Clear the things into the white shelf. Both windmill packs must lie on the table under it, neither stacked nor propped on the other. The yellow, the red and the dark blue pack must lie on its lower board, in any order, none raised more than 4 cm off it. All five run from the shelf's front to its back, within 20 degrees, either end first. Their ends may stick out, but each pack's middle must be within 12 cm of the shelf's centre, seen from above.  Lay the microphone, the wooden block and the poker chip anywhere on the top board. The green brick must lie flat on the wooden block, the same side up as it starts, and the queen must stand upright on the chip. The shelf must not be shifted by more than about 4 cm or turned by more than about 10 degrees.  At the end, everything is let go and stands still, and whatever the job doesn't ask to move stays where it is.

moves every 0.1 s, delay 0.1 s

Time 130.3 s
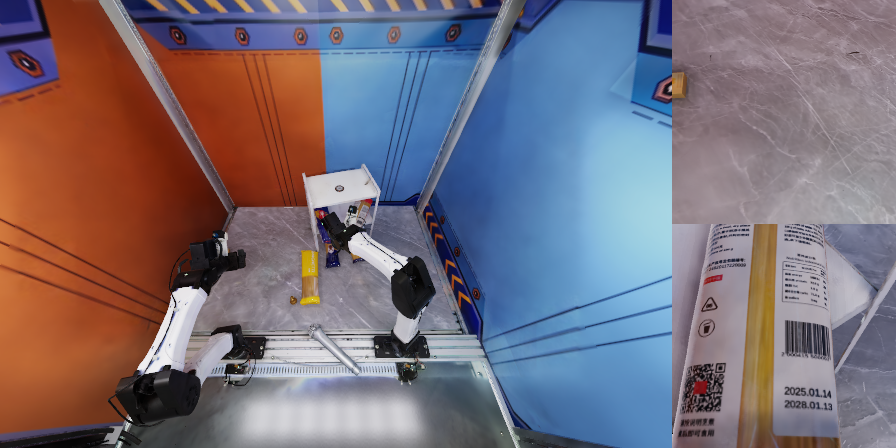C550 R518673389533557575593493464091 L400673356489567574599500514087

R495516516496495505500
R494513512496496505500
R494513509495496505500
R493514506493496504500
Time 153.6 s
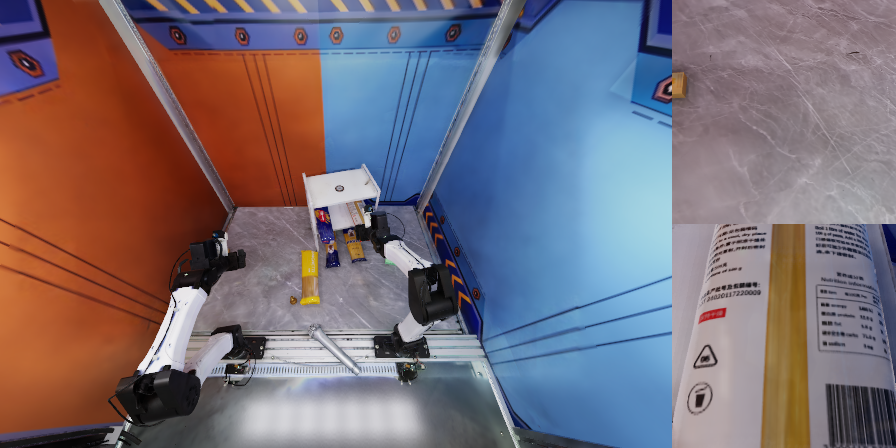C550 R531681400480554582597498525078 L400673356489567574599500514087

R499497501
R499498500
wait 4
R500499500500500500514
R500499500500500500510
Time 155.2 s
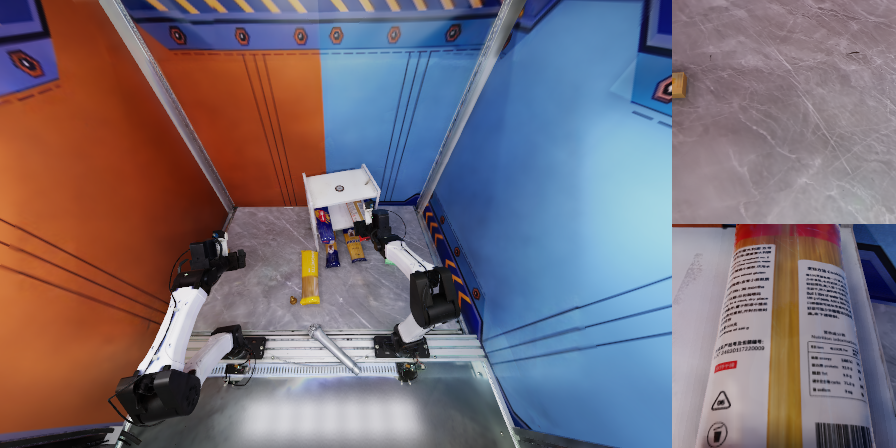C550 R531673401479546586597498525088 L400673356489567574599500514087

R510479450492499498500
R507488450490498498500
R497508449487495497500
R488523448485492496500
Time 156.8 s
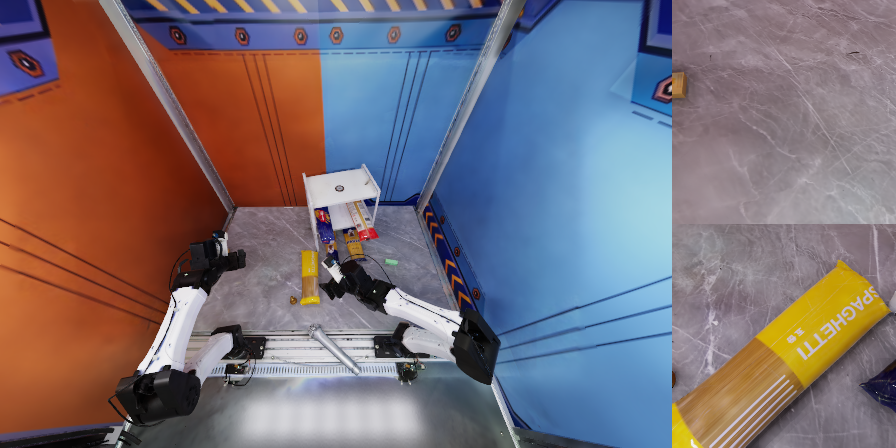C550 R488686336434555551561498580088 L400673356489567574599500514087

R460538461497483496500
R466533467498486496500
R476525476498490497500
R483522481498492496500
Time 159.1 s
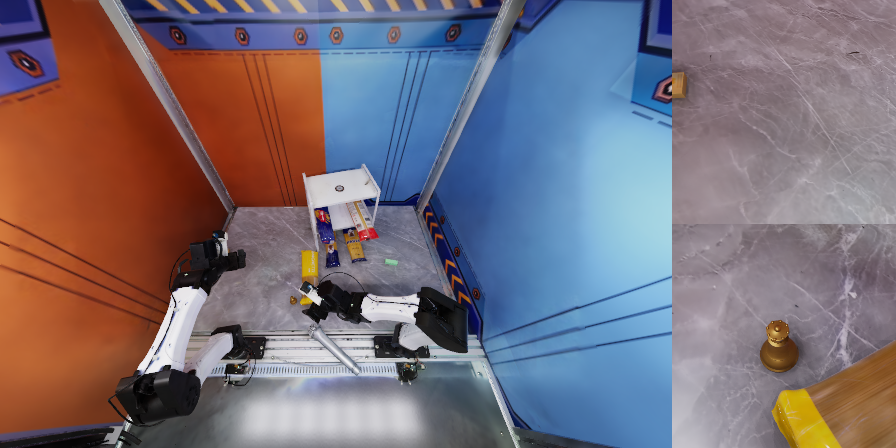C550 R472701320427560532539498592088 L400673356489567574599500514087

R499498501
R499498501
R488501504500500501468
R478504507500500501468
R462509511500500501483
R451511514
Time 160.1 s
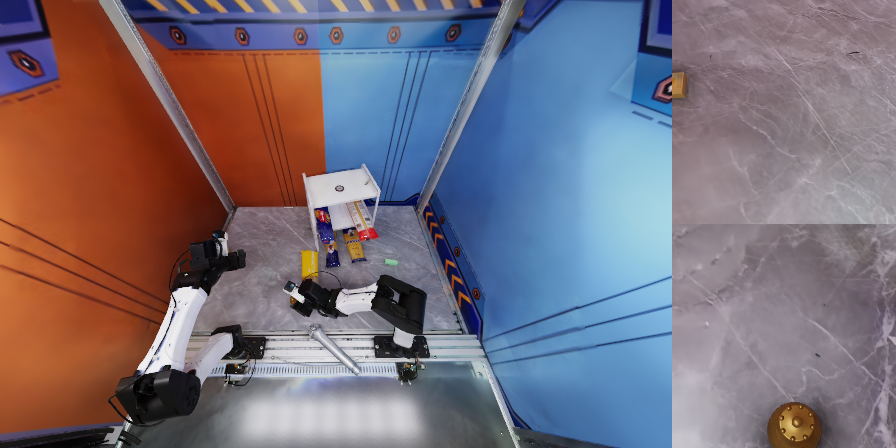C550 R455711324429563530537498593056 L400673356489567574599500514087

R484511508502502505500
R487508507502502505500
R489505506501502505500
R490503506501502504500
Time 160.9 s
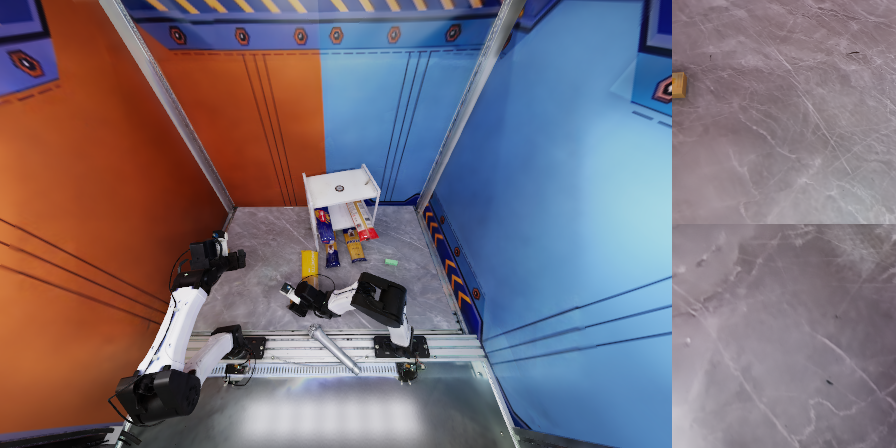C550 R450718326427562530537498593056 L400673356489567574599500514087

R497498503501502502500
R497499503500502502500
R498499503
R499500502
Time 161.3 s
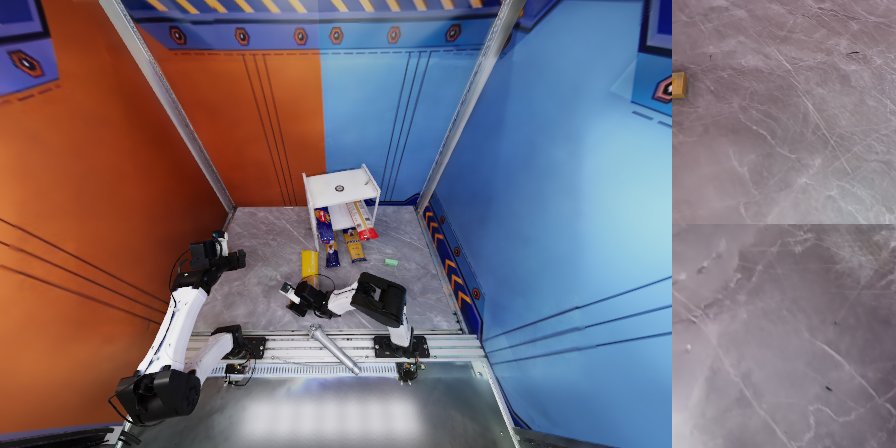C550 R450717327426560530537498593056 L400673356489567574599500514087

hold
hold
hold
hold
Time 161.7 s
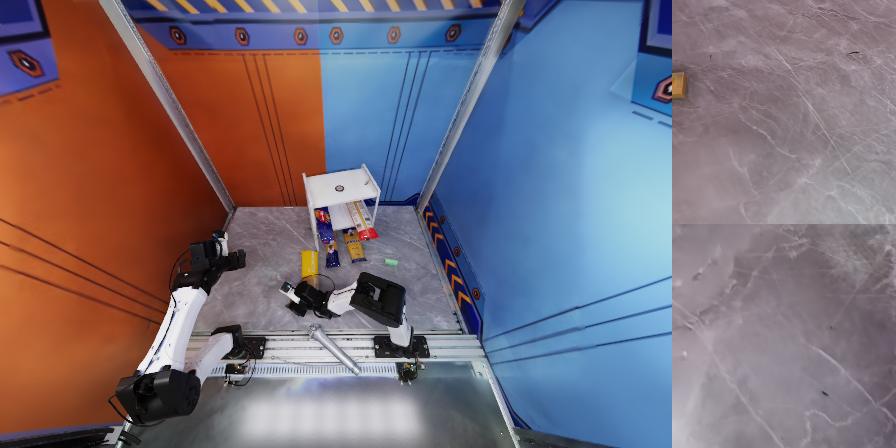C550 R449717327426560532538499592056 L400673356489567574599500514087

hold
R500500500500500500460
R500500500500500500460
R500500500500500500463
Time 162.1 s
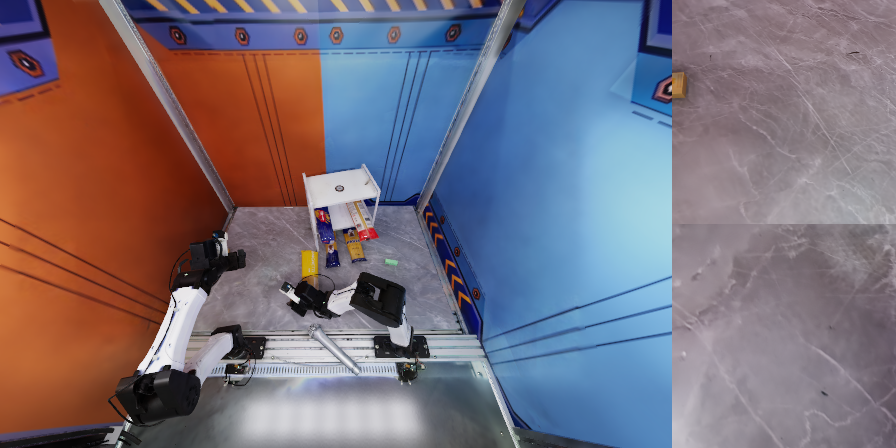C550 R449717327426560532539499592027 L400673356489567574599500514087

R500500500500500500483
R500500500500500500487
R500500500500500500488
R500500500500500500488
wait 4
R500493500
R500486501
R501472505500502500490
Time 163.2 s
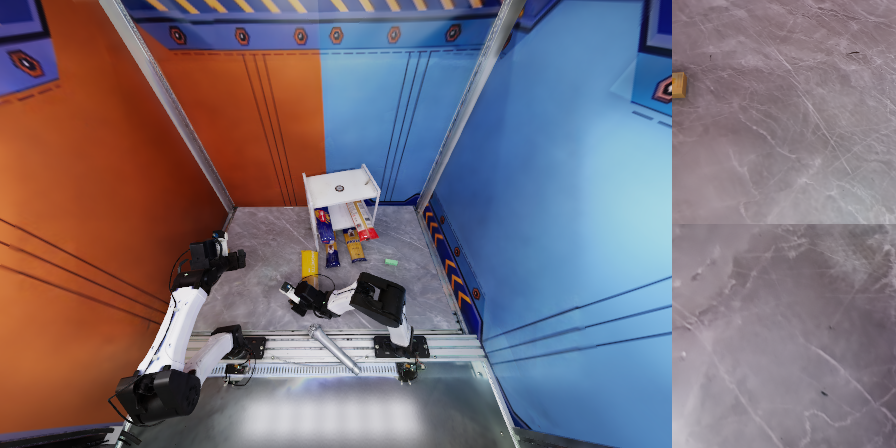C550 R449717327426560532539499592013 L400673356489567574599500514087

R501457508501503501490
R507437520502507502490
R512425530502511503490
R526426539501514502490
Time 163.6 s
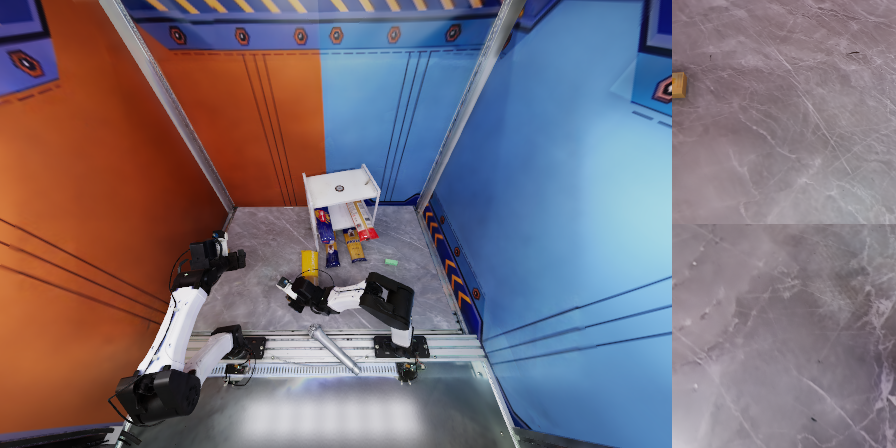C550 R448705329426558534541498591013 L400673356489567574599500514087

R540434544500516500490
R551443543499515498490
R554447541499514497490
R553446539499514498490
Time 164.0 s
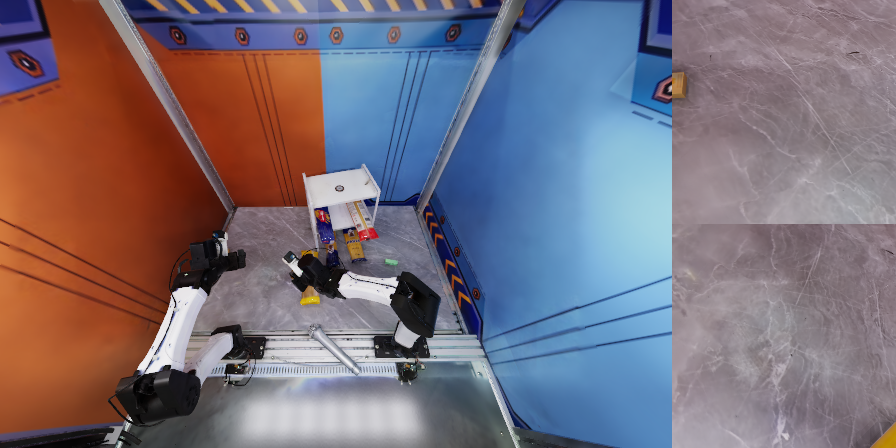C550 R456682345429552547555499583013 L400673356489567574599500514087

R551443537499513498490
R550441536499513498490
R550441535499512499490
R550443534499512499490
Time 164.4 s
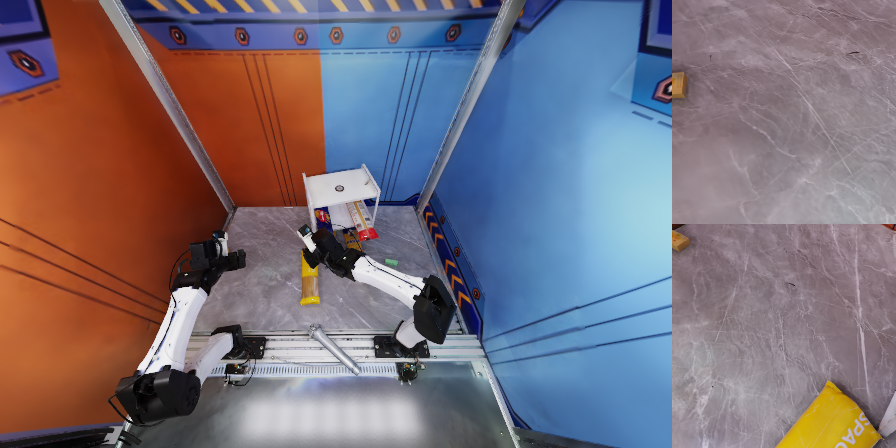C550 R470663361438550560569499573013 L400673356489567574599500514087

R551445532499511498490
R550444531499511498490
R548446530499510498490
R546455534498510497490
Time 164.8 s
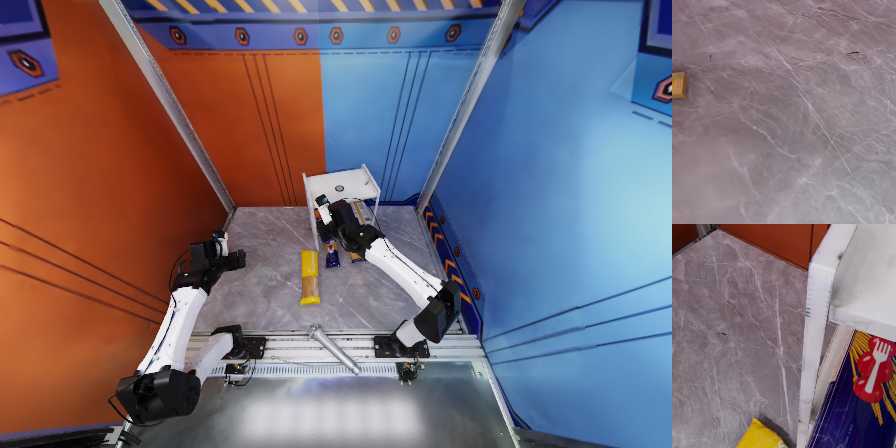C550 R485639376447545572580499560013 L400673356489567574599500514087

R545465538496510496490
R542478542495510496490
R539485544496510497490
R531499538496508497490
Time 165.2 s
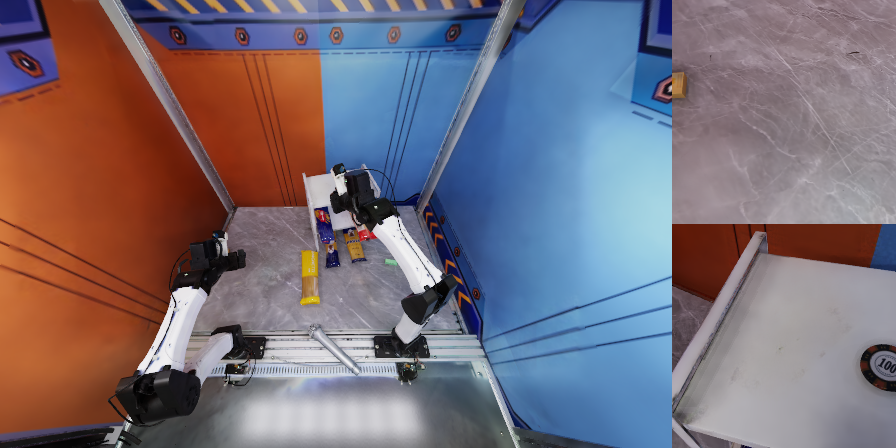C550 R498622392458541581589499546013 L400673356489567574599500514087

R524506532497506497490
R517511522497503498490
R513509516498502498490
R508504507
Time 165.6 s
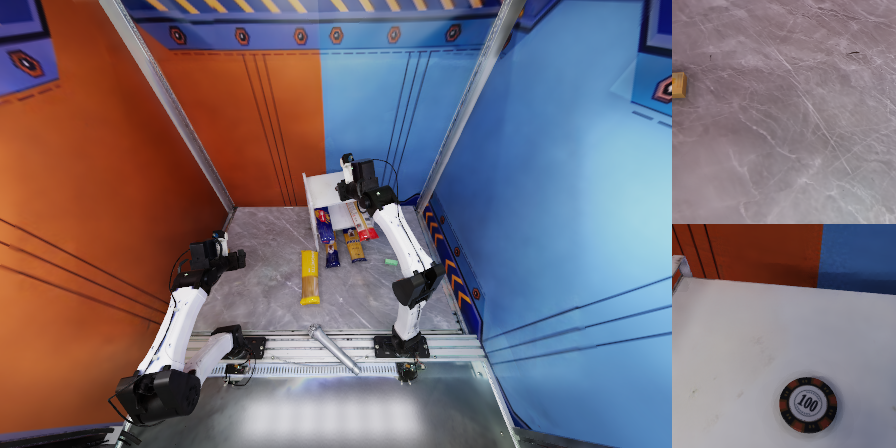C550 R505623404466543584592499538013 L400673356489567574599500514087

R505499502
R503498498
R503498498
R504500498
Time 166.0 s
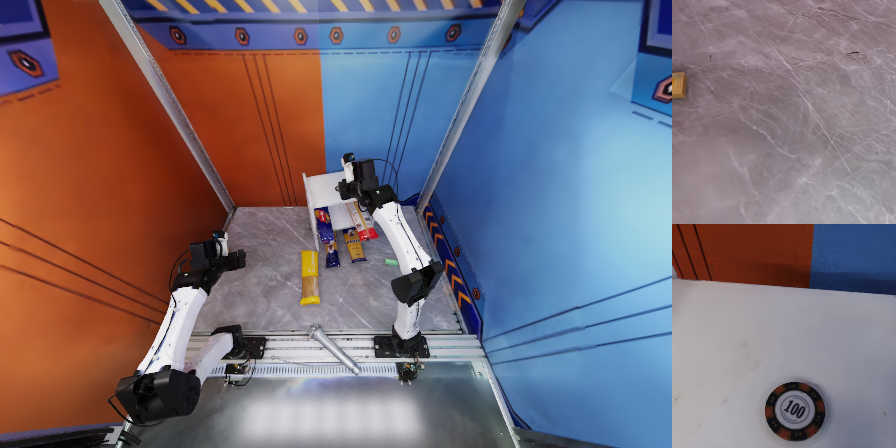C550 R506623406467543584593499537013 L400673356489567574599500514087

R504500498
R503501498
R502500498
R501500498
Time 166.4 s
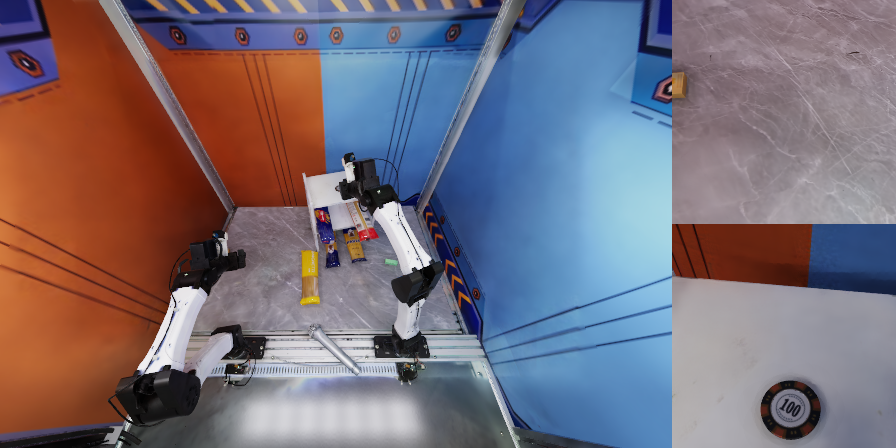C550 R507624406467544584593498538013 L400673356489567574599500514087

R500498498
R500498499
R500498499
R501498499
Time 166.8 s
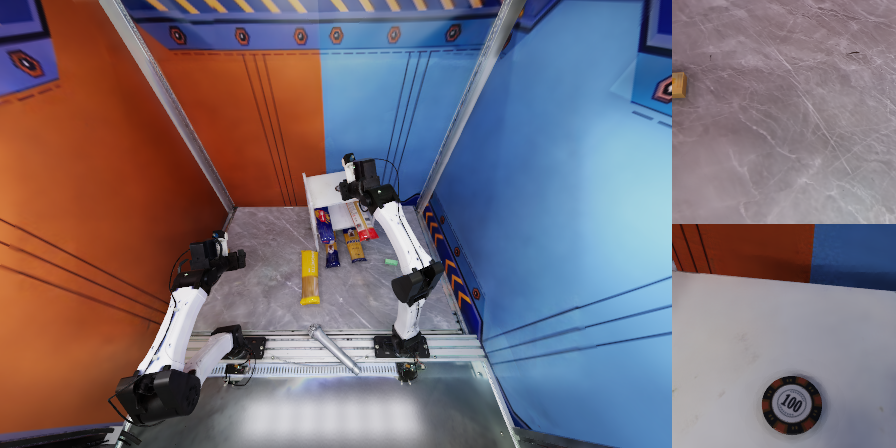C550 R507624405466544583592498539013 L400673356489567574599500514087

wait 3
R498498509
R494498517
R490500529
R488511536
R489524532496500498490
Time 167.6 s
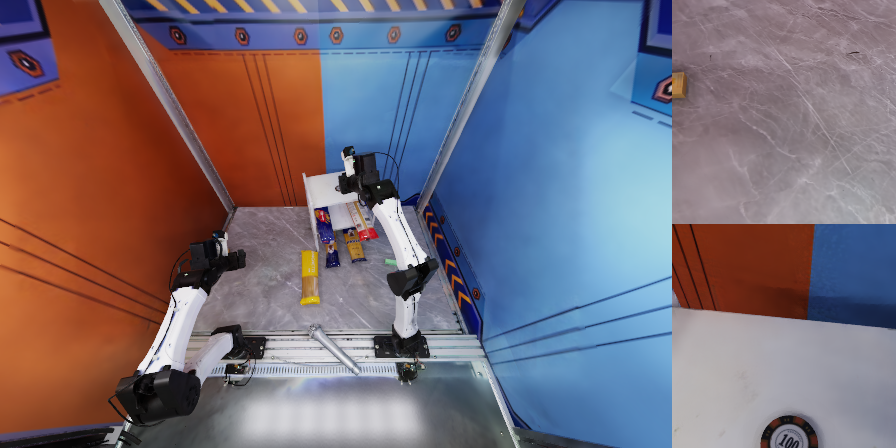C550 R505618411465539585592498538013 L400673356489567574599500514087

R492532525494500498490
R495532513494500498490
R497524508497500499490
R497520505
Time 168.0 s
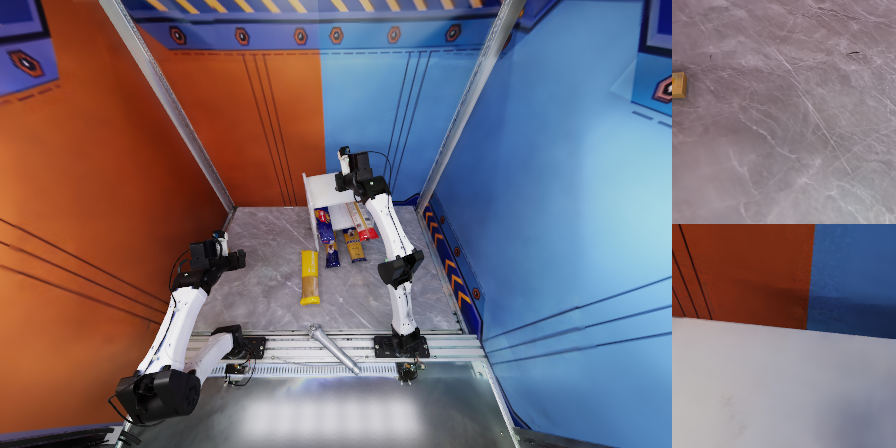C550 R503625418466543584592498538013 L400673356489567574599500514087

R498511502
R500494500504500502490
R500497498
R500496499
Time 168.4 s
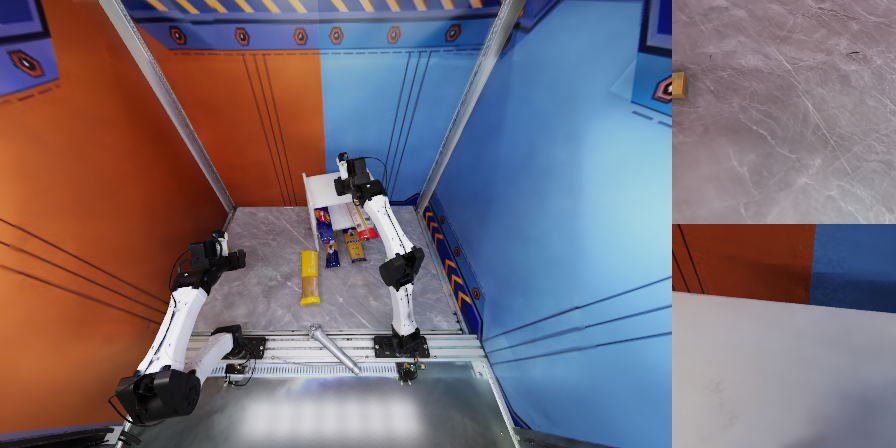C550 R502632419467546582592498538013 L400673356489567574599500514087

R500496499
R500497498
R500496498
R500497498
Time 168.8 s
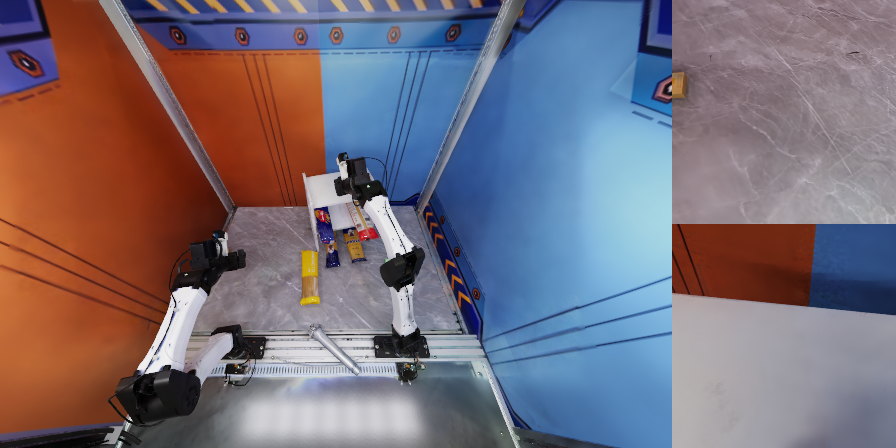C550 R502632419466545583592498538013 L400673356489567574599500514087

R500497498
R500497498
R500497499
R500497499
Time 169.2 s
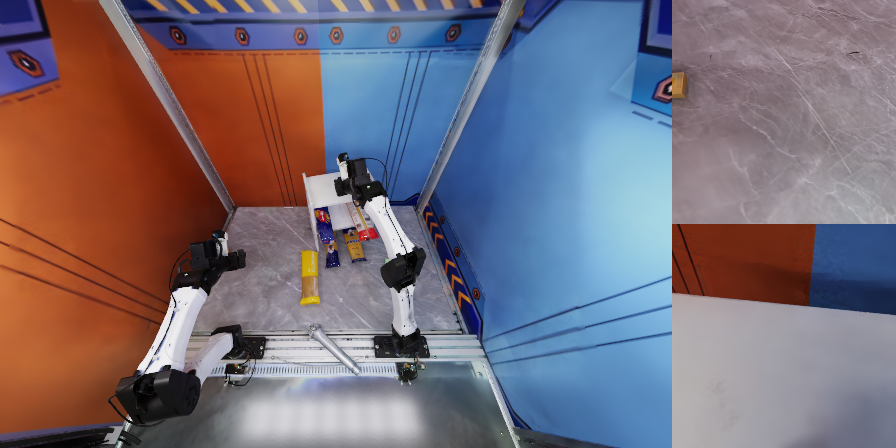C550 R502632419466545583592498538013 L400673356489567574599500514087

R500497500
R500497500
R500497500
R500497500
R500497500
R500497500
R500497500
R500498500
R500498500501500500530
R500498500501500500530
R500498500501500500523
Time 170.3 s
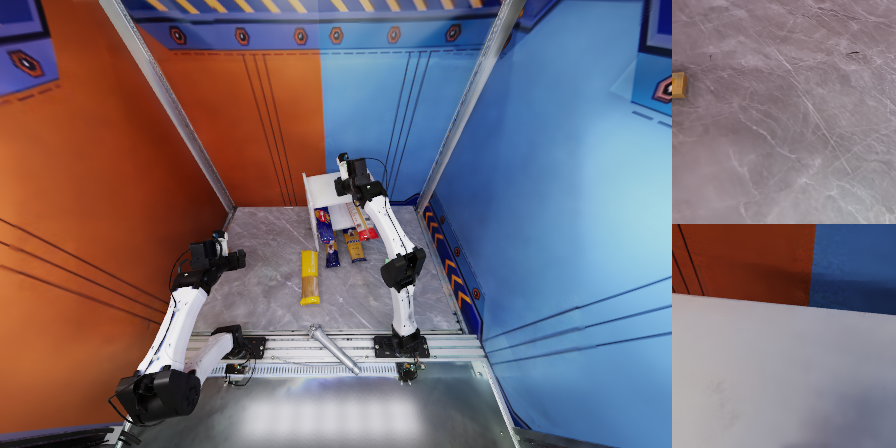C550 R502631419466544583592498538030 L400673356489567574599500514087

hold
hold
hold
R503495494
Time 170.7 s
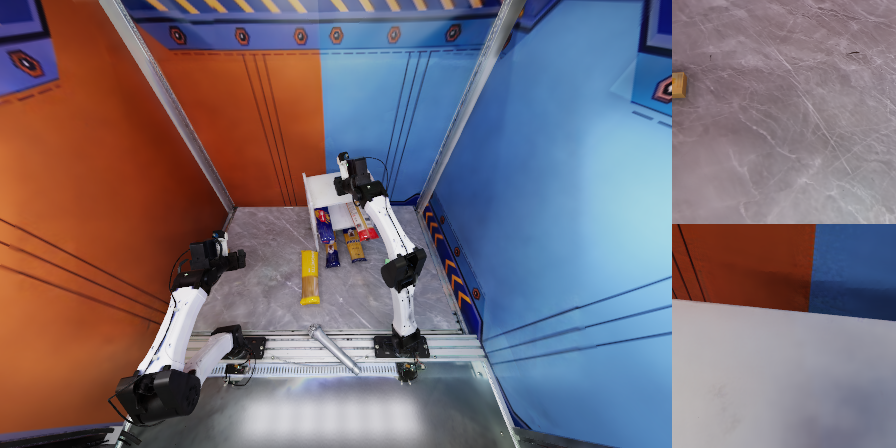C550 R503630419466543584592498538042 L400673356489567574599500514087

R505488487
R508481479
R510477472
R507483467
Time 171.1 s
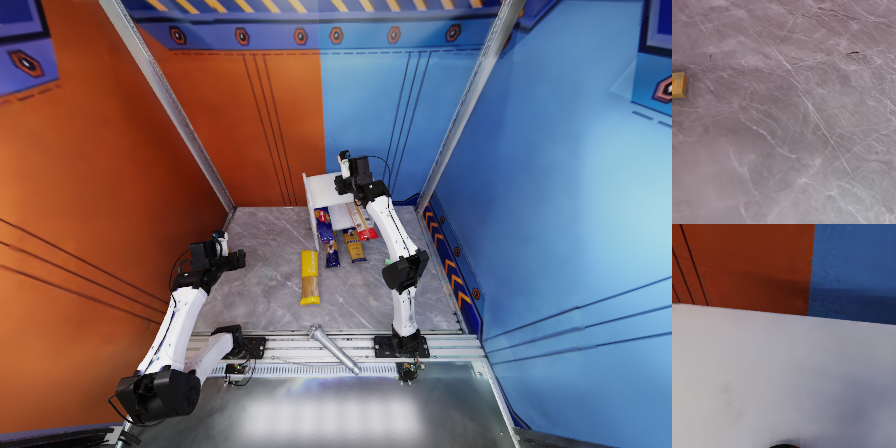C550 R504626416466542584592498538042 L400673356489567574599500514087

R504493465498502499500
R500511462497503499500
R493524461497504499500
R487535458497506499500
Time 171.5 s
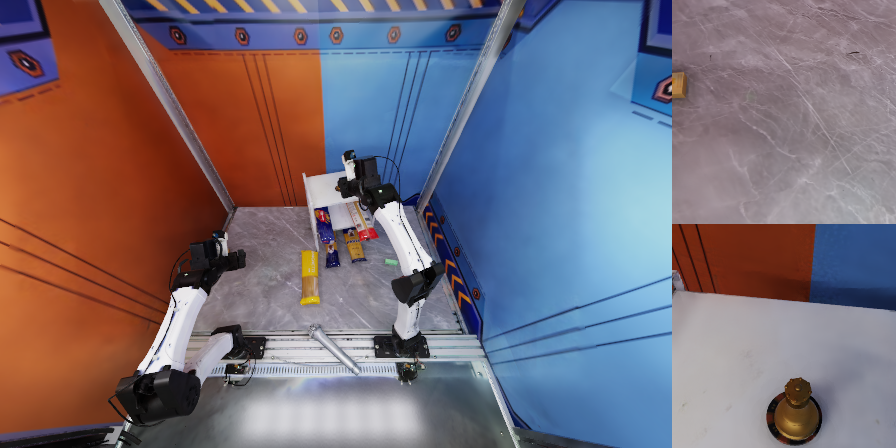C550 R506621403466542584592498538042 L400673356489567574599500514087

R485536456499508499500
R483541453499510500500
R483543451499511500500
R483548453498513500500
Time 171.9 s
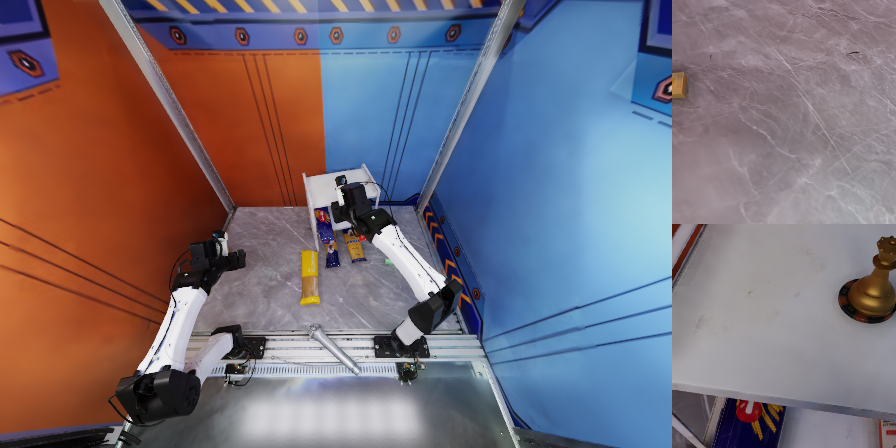C550 R499634384468546583593497538042 L400673356489567574599500514087

R484552455498514499500
R485556457497515499500
R487558457497515499500
R488557456498515499500
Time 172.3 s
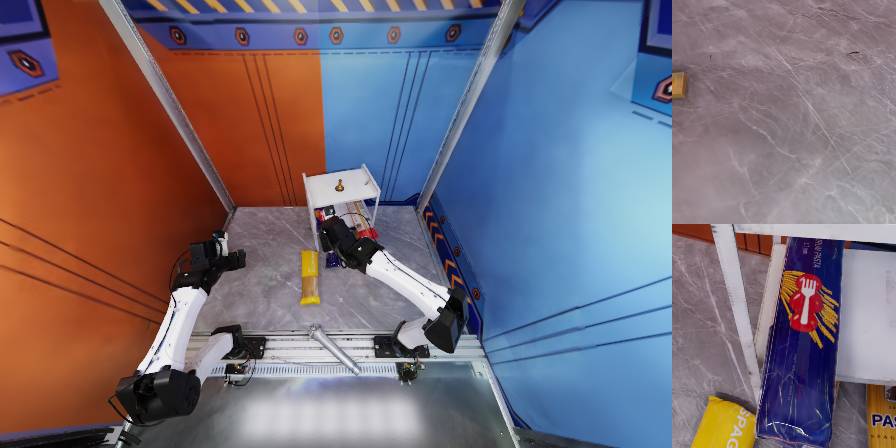C550 R491650366472550582594497533042 L400673356489567574599500514087

R488556455498516500500
R488556454499516500500
R489557454498516499500
R489565454498516497500
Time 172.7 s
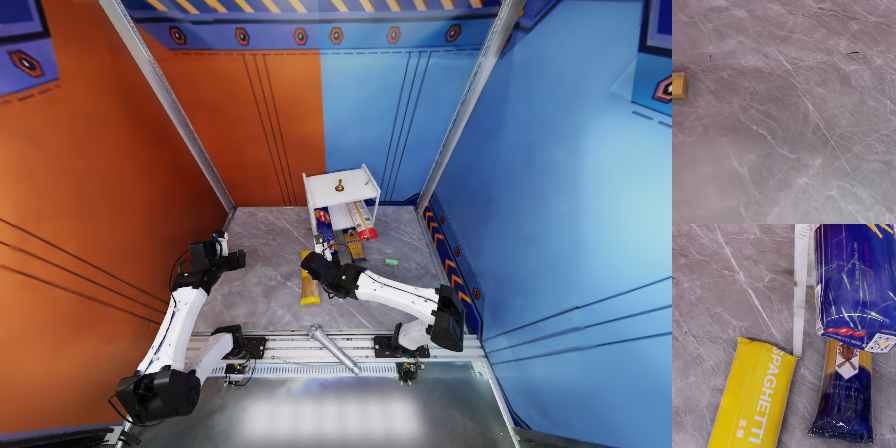C550 R483666348476552582596500528042 L400673356489567574599500514087

R491570454497516494500
R494570454497516493500
R497567455498515493500
R500555462500514494500
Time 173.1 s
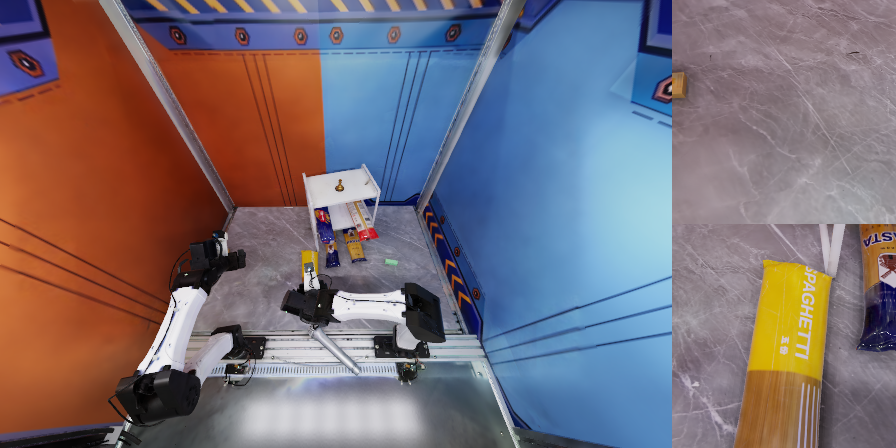C550 R474685330483558580598501521042 L400673356489567574599500514087

R500542469501513496500
R503528480503511496500
R506521487504509495500
R510514496505507493500
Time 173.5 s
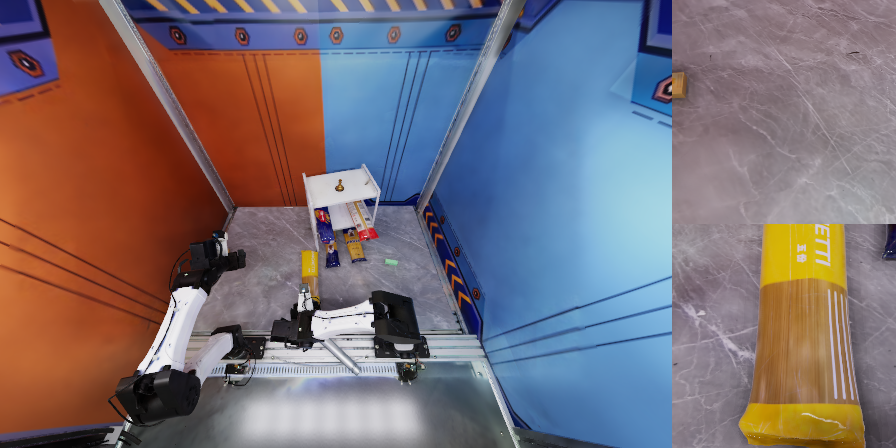C550 R470698319488561578599503513042 L400673356489567574599500514087

R513510501505505492500
R513507504506503491500
R513506504506502491500
R513506505506502490500
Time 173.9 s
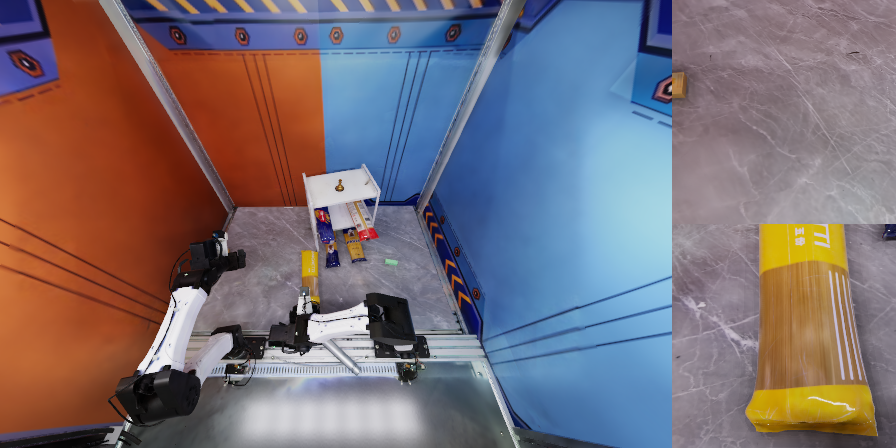C550 R469699317489562578599506509042 L400673356489567574599500514087

R513506504506501490500
R511506503505501490500
R508503502504500493500
R505501501502500496500
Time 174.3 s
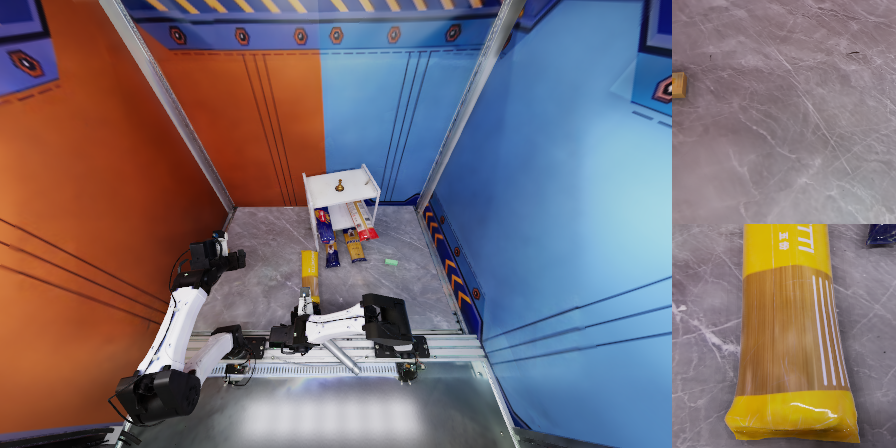C550 R472701318494559580600499508042 L400673356489567574599500514087

R503499501
hold
hold
hold
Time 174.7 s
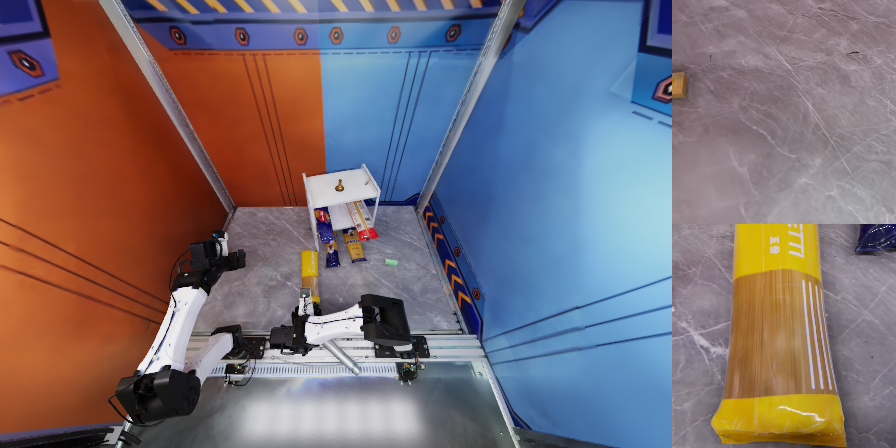C550 R473701318496558581600497508042 L400673356489567574599500514087

hold
R499504509500500500540
R498508518500500500540
R496516532500499500536
R496524544500499499516
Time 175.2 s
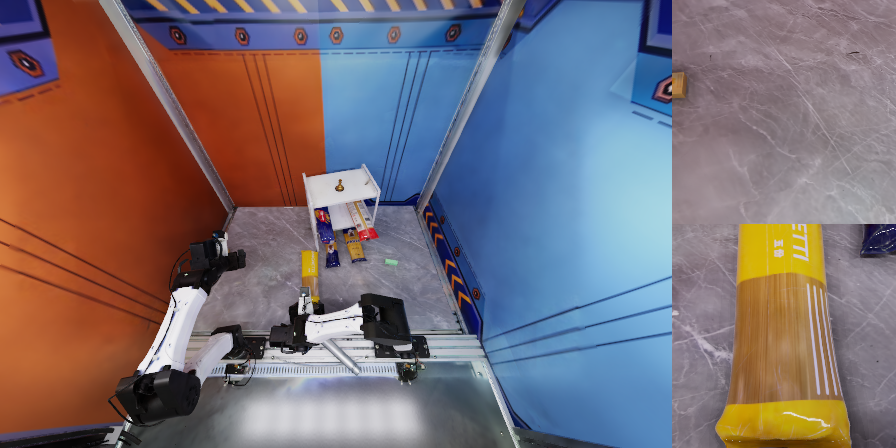C550 R472701321495558581600498508085 L400673356489567574599500514087

R495530547499497499508
R490534545499496500500
R487534535498494501500
R485534527498494502500
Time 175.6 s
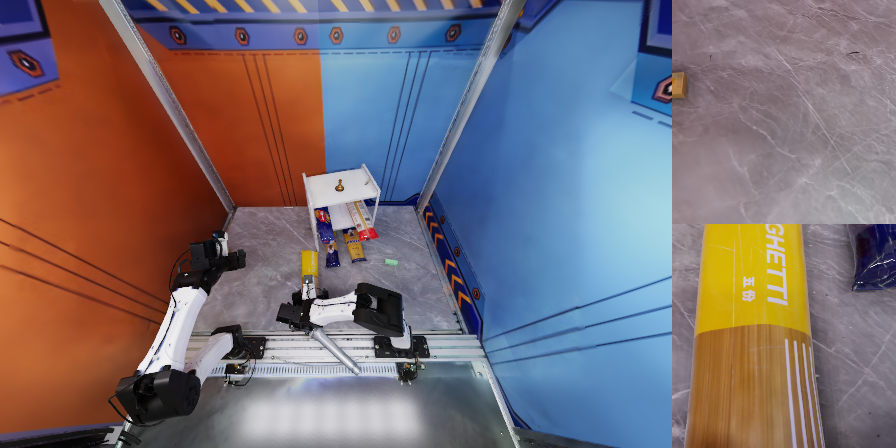C550 R474709336500557582600494505096 L400673356489567574599500514087

R486531517497494503500
R487528512497495503500
R490524507497496503500
R492522506497497503500
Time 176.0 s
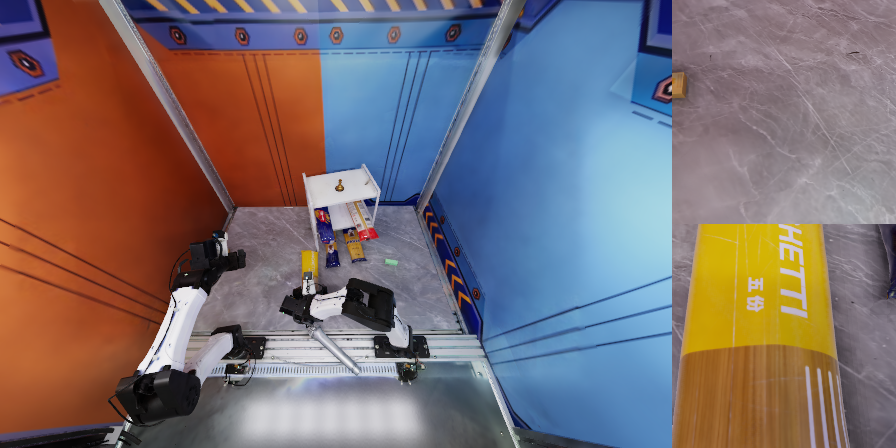C550 R472717342498557582600494507096 L400673356489567574599500514087

R494520504497497503500
R496519503497497502500
R497515502497498502500
R497512501497498502500
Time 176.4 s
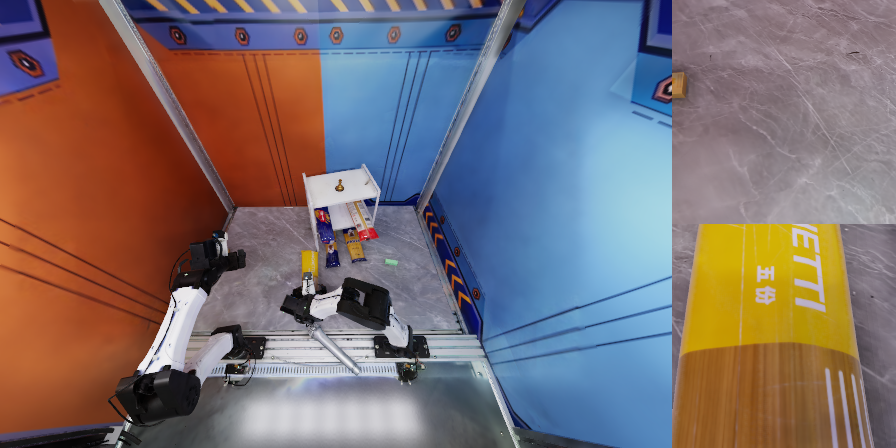C550 R471720344497557582600495508096 L400673356489567574599500514087

R497510500497498502500
R498509500497498501500
R499510500497498501500
R499510500497498501500
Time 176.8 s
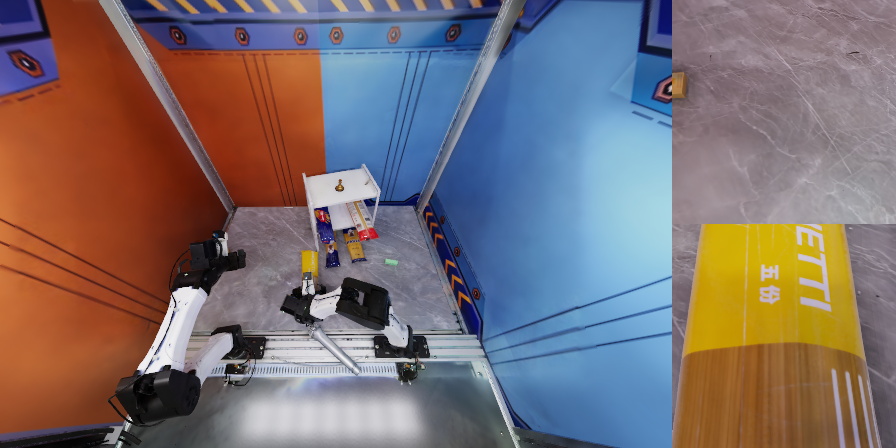C550 R470721344496557582600496508096 L400673356489567574599500514087

R499509499497498500500
R499506499
R499503499
R500503499
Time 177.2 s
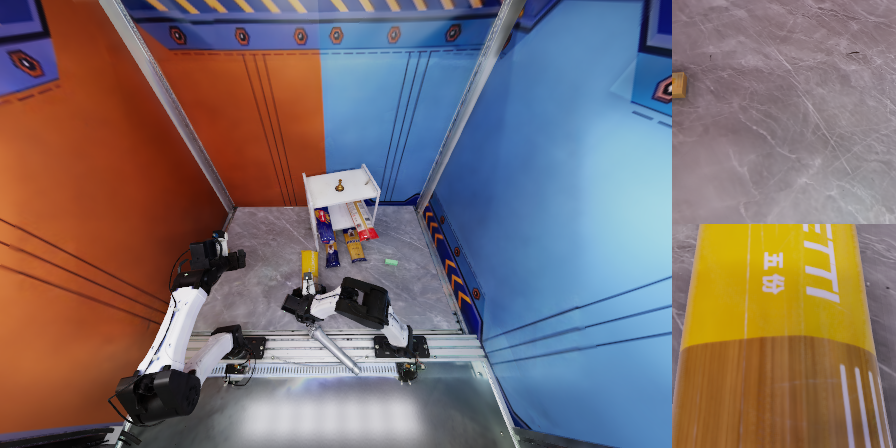C550 R470722344494558581600497509096 L400673356489567574599500514087

R501503499
R502502499
R502502499
R502502499
R502502499
R502502499
R502502499
R502502499
R502504499
R502505499
R502505499
R502505499
R502505499
R502505499
R502505499
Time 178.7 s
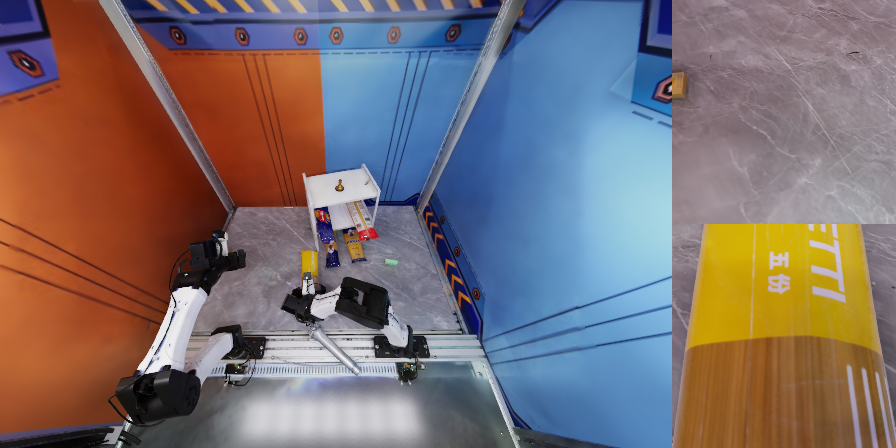C550 R470722344494558581599497510096 L400673356489567574599500514087

R502505499
R502505499
R502504499
R503504499
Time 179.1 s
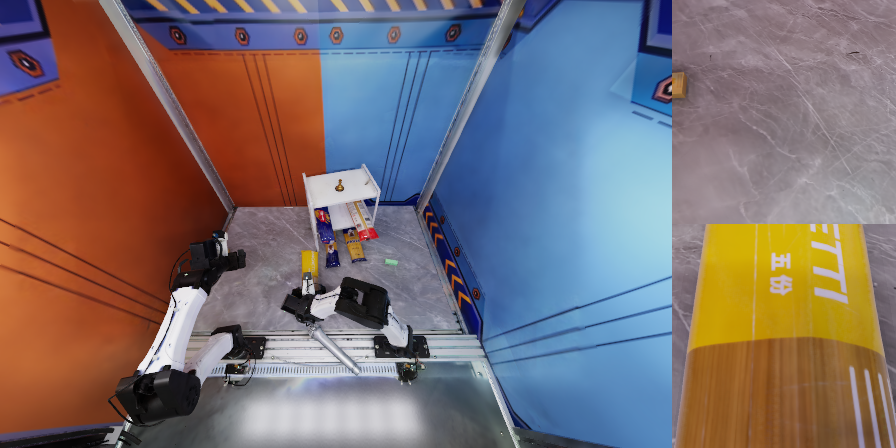C550 R469722344493558581600498510096 L400673356489567574599500514087

R503504499
R503504499
R503504499
R503504499
R503504499499500499460
R503504499499500499460
R504504499499501498460
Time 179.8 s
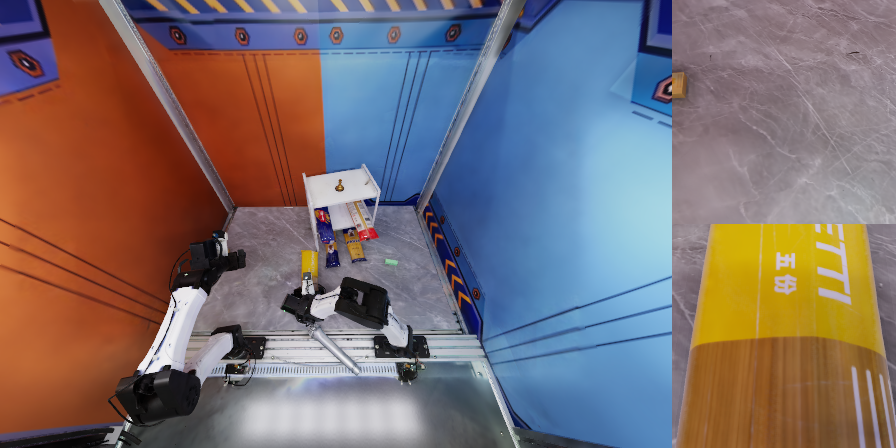C550 R469722344493558581599498511080 L400673356489567574599500514087

R504504499499501499460
R504504499499501499460
R504504499499501499460
R504504499
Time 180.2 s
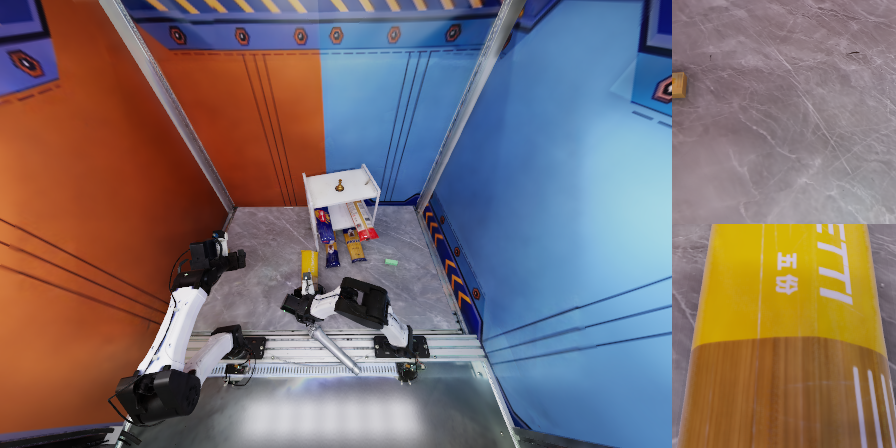C550 R469722344492558581599498511078 L400673356489567574599500514087

R504504499
R501491501502502501490
R498478502505503503490
R495465502507504505490
R493451503510505507490
R494443499510505507490
R493434495510505508490
R492422488511504510490
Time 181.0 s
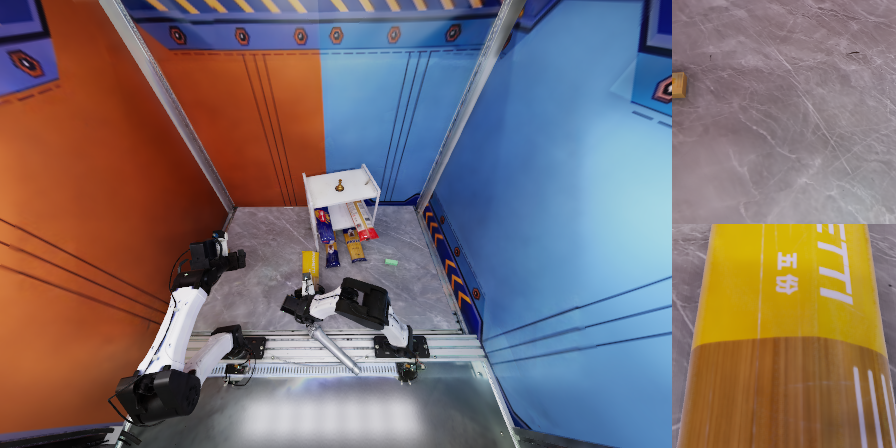C550 R470722342496559581599493511078 L400673356489567574599500514087

R488410485512504513490
R487394479514503516490
R486381476515504519490
R492375475516504519490
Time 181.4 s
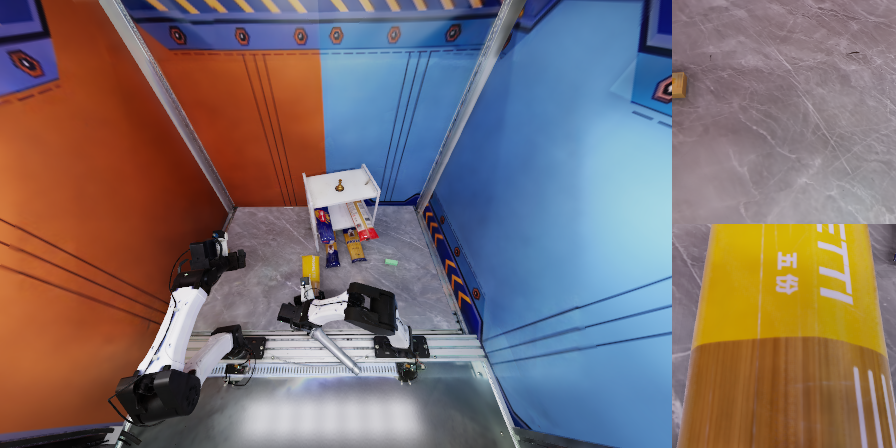C550 R472714333497562578598486515078 L400673356489567574599500514087

R499374476516505518490
R511380483516507516490
R519384489517508514490
R529385497518508514490
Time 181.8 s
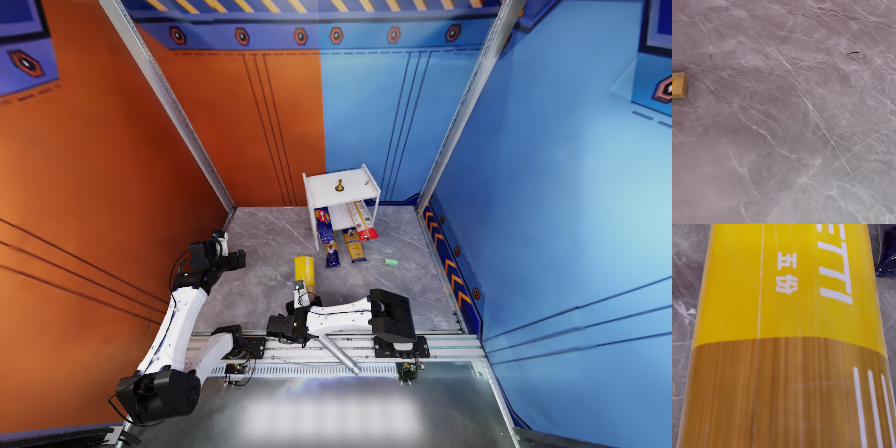C550 R470693320493563577598490517078 L400673356489567574599500514087

R535382502518507514490
R544380509518505514490
R551379514519505515490
R560391522518504514490
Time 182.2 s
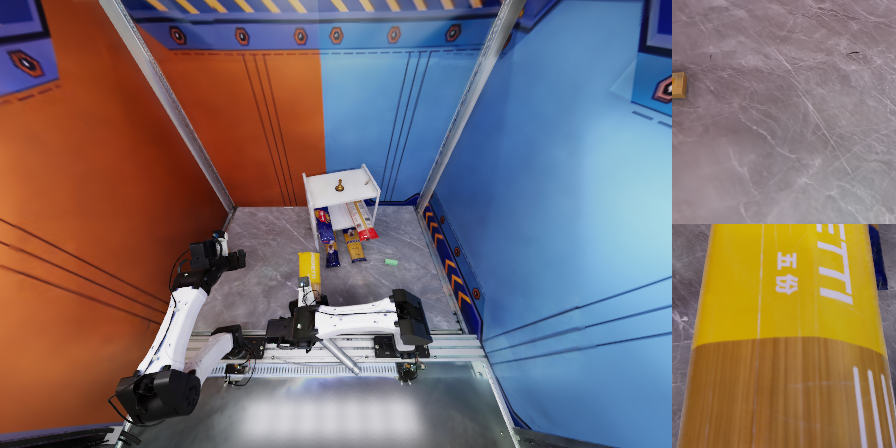C550 R478675316494564577598490516078 L400673356489567574599500514087

R566404527517503513490
R570422537515502512490
R574438545514501510490
R569456551513499508490
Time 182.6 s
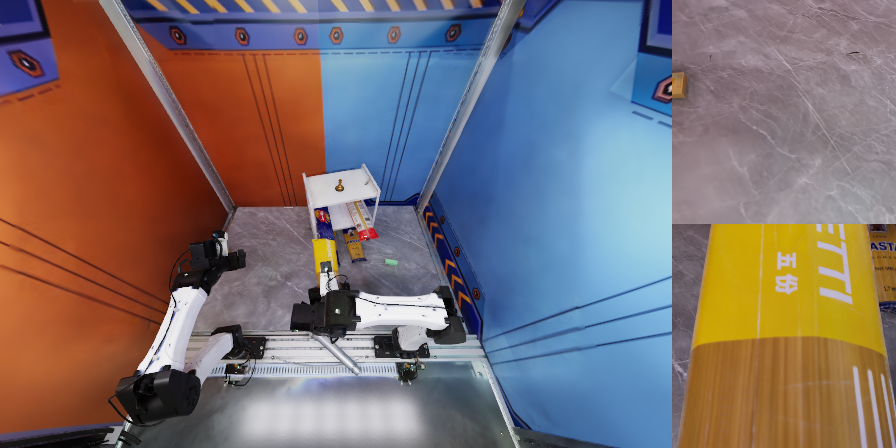C550 R497658320492563577599494515078 L400673356489567574599500514087

R556467550511496509490
R534475549511494510490
R517478549512492511490
R500478545513491512490
